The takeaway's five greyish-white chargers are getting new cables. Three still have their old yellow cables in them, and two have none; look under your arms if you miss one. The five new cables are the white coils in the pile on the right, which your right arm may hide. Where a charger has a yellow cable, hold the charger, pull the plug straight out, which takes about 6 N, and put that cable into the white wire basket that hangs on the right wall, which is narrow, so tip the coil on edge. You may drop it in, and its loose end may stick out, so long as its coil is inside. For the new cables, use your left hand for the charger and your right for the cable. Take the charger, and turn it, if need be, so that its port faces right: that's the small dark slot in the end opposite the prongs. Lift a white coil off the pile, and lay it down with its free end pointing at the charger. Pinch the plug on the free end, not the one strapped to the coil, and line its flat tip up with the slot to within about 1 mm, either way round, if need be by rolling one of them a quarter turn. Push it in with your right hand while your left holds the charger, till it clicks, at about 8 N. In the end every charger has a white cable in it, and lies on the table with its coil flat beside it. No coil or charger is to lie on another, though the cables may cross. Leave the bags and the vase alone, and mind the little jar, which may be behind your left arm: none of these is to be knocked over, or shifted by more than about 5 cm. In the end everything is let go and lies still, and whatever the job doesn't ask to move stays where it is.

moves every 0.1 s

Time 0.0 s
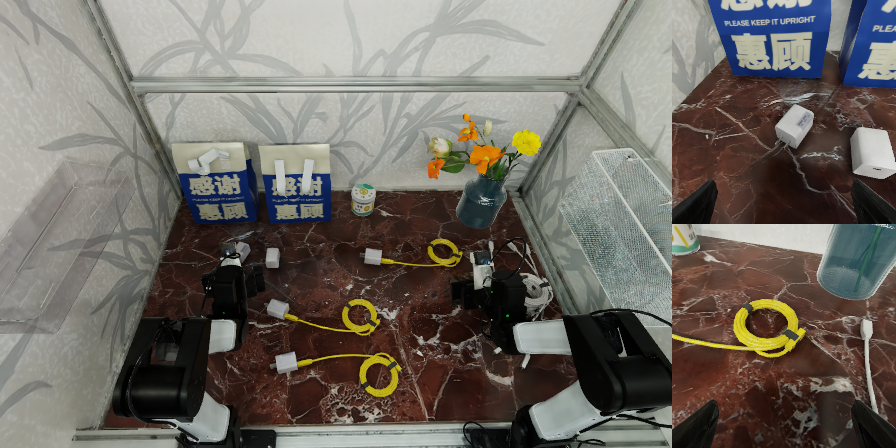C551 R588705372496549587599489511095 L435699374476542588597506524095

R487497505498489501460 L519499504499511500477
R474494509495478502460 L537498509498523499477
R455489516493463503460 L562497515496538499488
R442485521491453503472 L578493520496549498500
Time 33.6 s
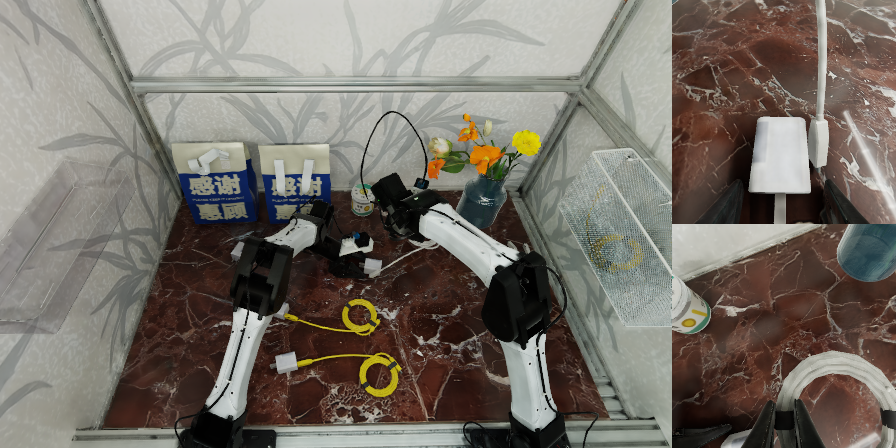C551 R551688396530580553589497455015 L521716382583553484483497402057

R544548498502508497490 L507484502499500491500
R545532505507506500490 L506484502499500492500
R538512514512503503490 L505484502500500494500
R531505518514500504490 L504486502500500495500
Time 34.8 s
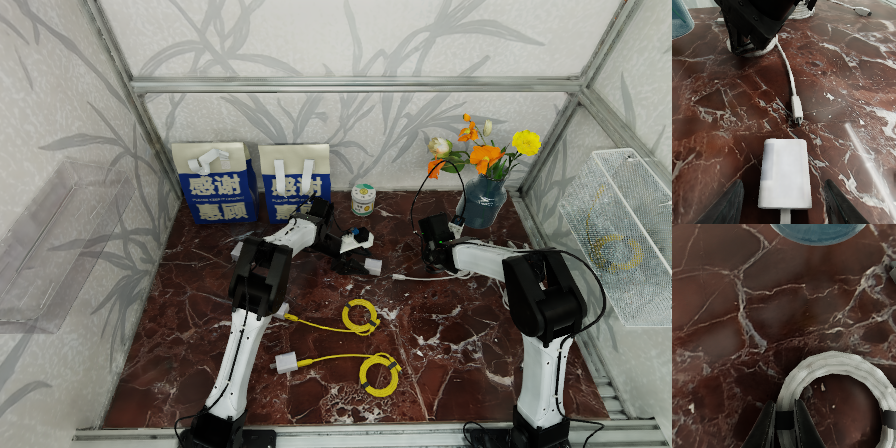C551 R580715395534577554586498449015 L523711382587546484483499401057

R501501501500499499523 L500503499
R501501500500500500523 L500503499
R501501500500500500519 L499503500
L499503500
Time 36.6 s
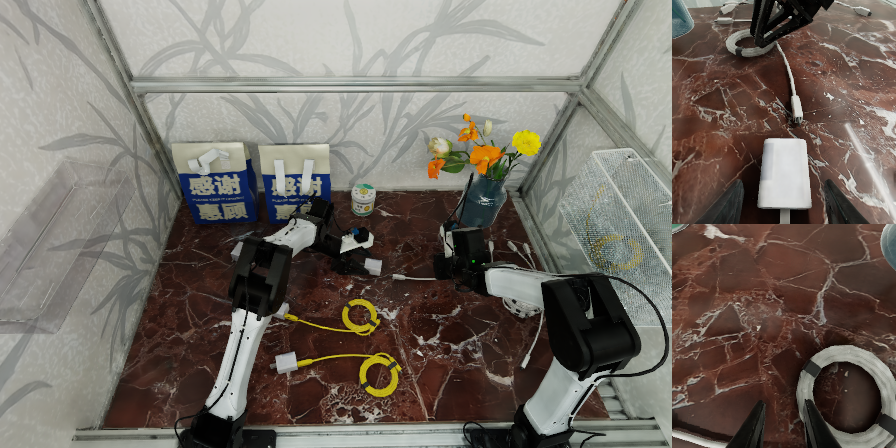C551 R572708386487574566598501518028 L523711382587546484483499401057

R454476492517437507500
R454478487517436509500
R454484481515436511500 L499502500
R454491478512436511500
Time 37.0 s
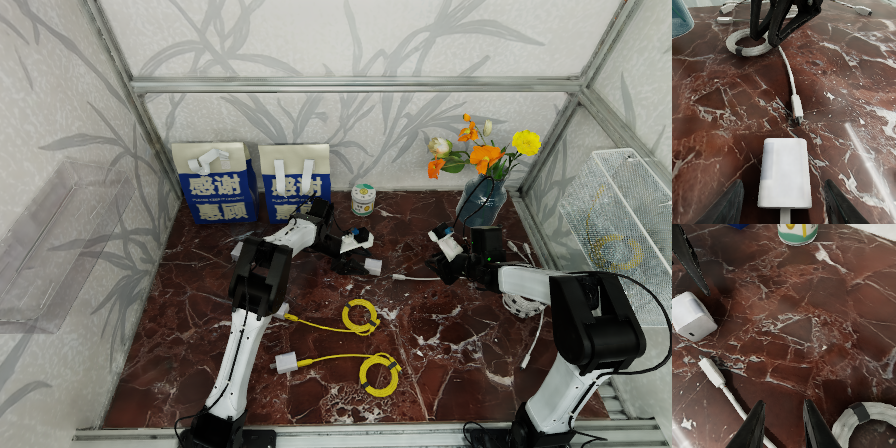C551 R563705384446564555573503568028 L523711382587547484483499401057

R456495477510439511500
R460497473508443512500
R466502473505456511500
R472506474501468509500
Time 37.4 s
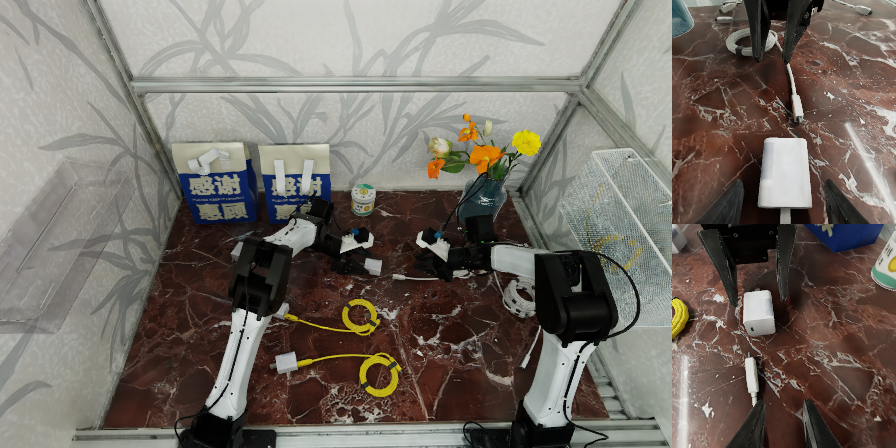C551 R553706382422556527532499595028 L523711382587547484483499401057

R481504477499481507500
R488499484498489506500
R490495489498493506500
R491494492498495505500
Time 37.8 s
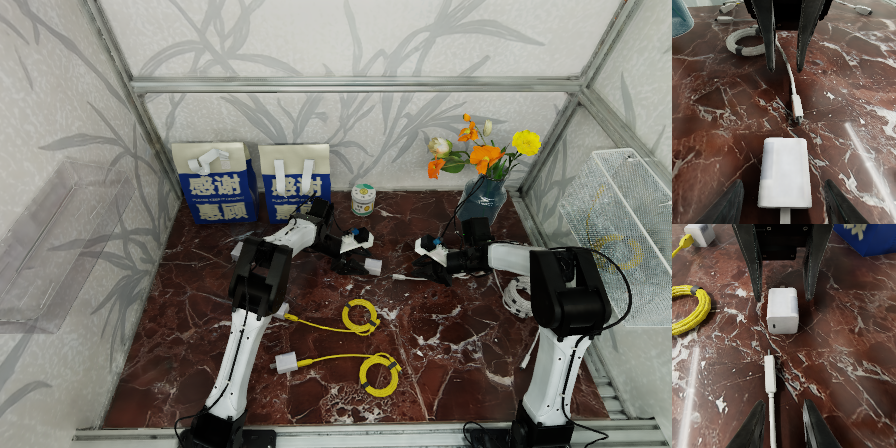C551 R552708379418554520523499597028 L523711382587547484483499401057

R491495493497496505500
R492495494497496504500
R493496495497497504500
R495498496498498503500
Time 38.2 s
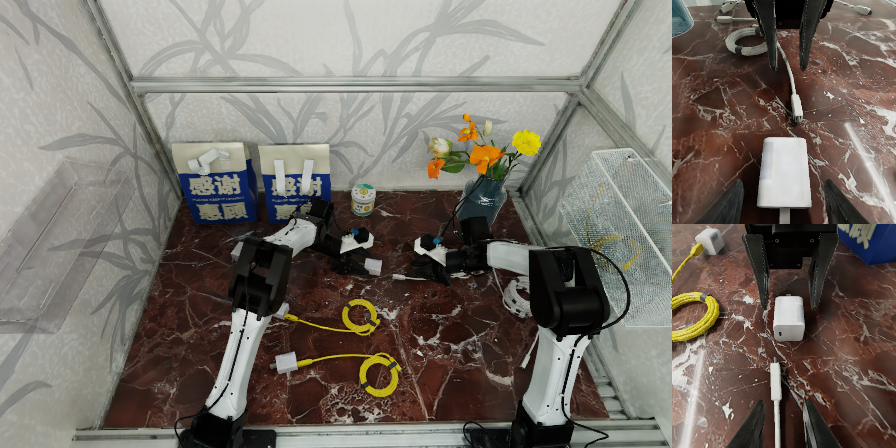C551 R550707378416552517520500598028 L523711382587547484483499401057

R497500497
hold
hold
hold
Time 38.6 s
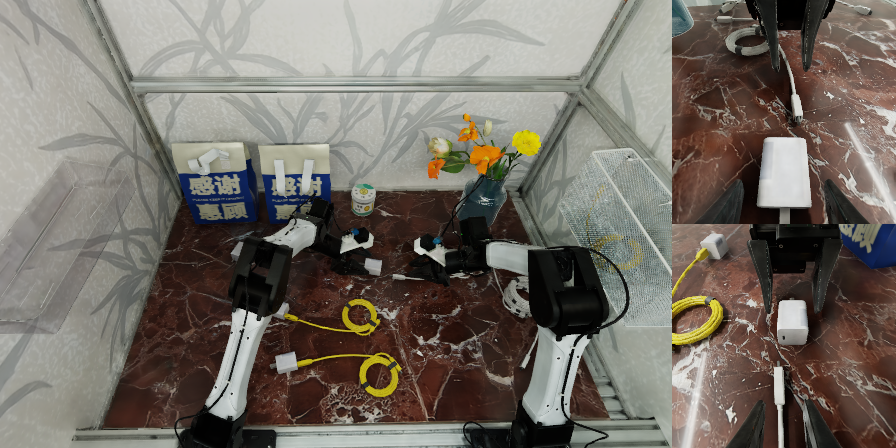C551 R549706377415551516519501598028 L523711382587547484483499401057

hold
hold
R492507499500496499500 L500505500500501500515
R483513497500493498500 L501510500500502500515
R482519498501492498500 L501509500501502500508
